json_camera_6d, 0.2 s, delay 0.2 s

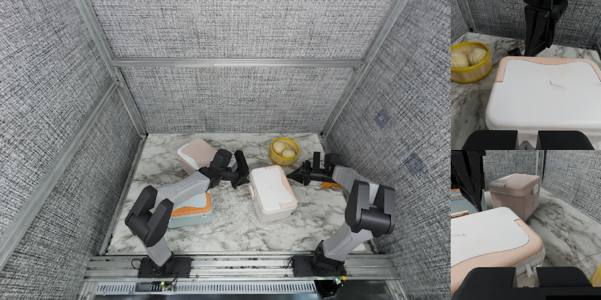R 301 127 906, -91 -8 40, 33 -73 59, 0. L 98 143 857, 87 14 47, 22 74 -63, 0. Camera 900, 0 -63 -77
{"right": {"position": [0.301, 0.127, 0.906], "rotation": [-0.250, -0.674, -0.695, 0.327, -0.734, 0.595], "gripper": 0.000}, "left": {"position": [0.098, 0.143, 0.857], "rotation": [0.440, -0.653, -0.616, 0.220, 0.744, -0.631], "gripper": 0.000}}

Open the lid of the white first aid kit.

{"right": {"position": [0.294, 0.131, 0.895], "rotation": [-0.218, -0.689, -0.692, 0.319, -0.720, 0.616], "gripper": 0.000}, "left": {"position": [0.108, 0.140, 0.861], "rotation": [0.441, -0.648, -0.621, 0.205, 0.746, -0.633], "gripper": 0.000}}
